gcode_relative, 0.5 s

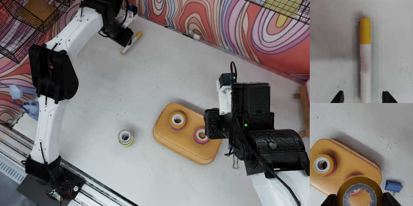R 366 -77 216, 41 26 -87, 53 -85 0, 54. L 566 365 56, 35 -5 -94, -14 -99 0, 42. Camera 142 -12 742, 32 18 -93, 47 -88 -1

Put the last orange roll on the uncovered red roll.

T1 G91 G1 X-22.7 Y-9.7 Z-51.3 A-2.0 B3.0 C0.1 S43.5
T2 G91 G1 X-1.4 Y-0.7 Z0.8 A0.1 B0.1 C0.0 S42.4
